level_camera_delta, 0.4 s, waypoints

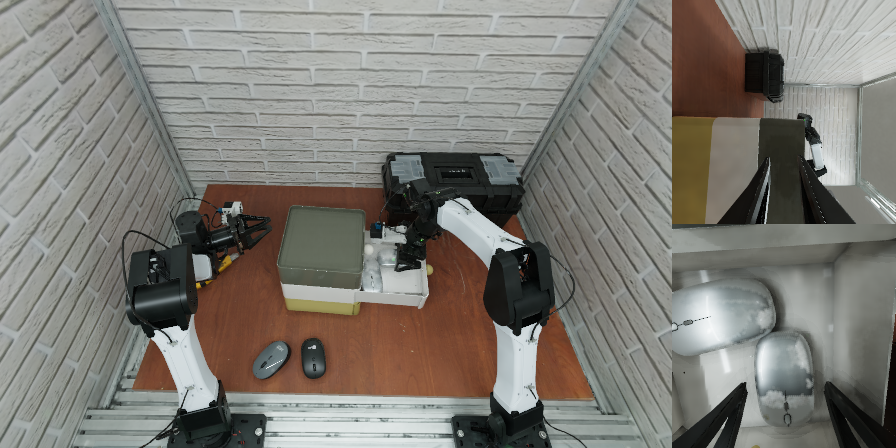R 180 770 527, -29 96 5, 13 -2 99, 76. L -180 696 571, 91 1 42, -1 -100 3, 30. Camera 880, 1 77 64, 100 -1 0

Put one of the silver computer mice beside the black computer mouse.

R499513497496501500501 L500500500500500500499
